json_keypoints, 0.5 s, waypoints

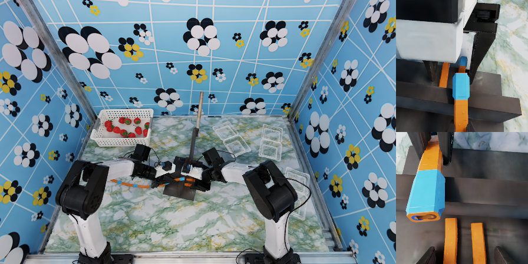R 323 -13 23, 9 64 -76, 99 -15 0, 53. L 315 72 61, -6 -86 -51, -100 6 2, 11. Camera -91 -39 909, 62 0 -78, 0 -100 -1
{"right": {"points": [312.0, -89.7, 114.0, 287.0, -7.2, 22.8, 359.5, -18.1, 22.6]}, "left": {"points": [321.5, 175.4, 122.1, 299.4, 72.9, 61.7, 329.9, 71.2, 61.2]}}

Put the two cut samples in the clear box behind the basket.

{"right": {"points": [309.2, -90.6, 107.8, 293.2, -11.3, 15.0, 348.0, -19.9, 14.7]}, "left": {"points": [320.5, 175.3, 122.6, 301.6, 72.7, 61.9, 327.3, 71.5, 61.5]}}
